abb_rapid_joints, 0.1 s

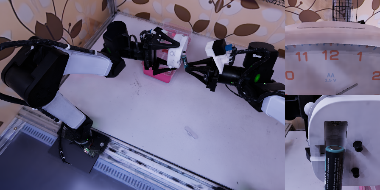R joints 28 90 58 9 -59 -20, 290 14 247, 1 98 -19, 100 -1 0, 13. L joints -14 84 36 56 67 -100, 288 74 272, 14 -99 6, 1 6 100, 92. Camera -111 2 701, 47 21 -86, 40 -91 -1
T_ROB_R: MoveAbsJ [28.3,90.4,58.4,8.8,-59.5,-19.6], vmax, fine, tool0;
T_ROB_R: g_MoveTo 12.9;
T_ROB_L: MoveAbsJ [-13.9,83.9,36.5,55.7,67.5,-100.1], vmax, fine, tool0;
T_ROB_L: g_MoveTo 91.7;

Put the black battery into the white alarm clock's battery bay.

T_ROB_R: MoveAbsJ [28.6,91.0,59.1,7.6,-59.3,-20.6], vmax, fine, tool0;
T_ROB_R: g_MoveTo 0.0;
T_ROB_L: g_MoveTo 51.0;
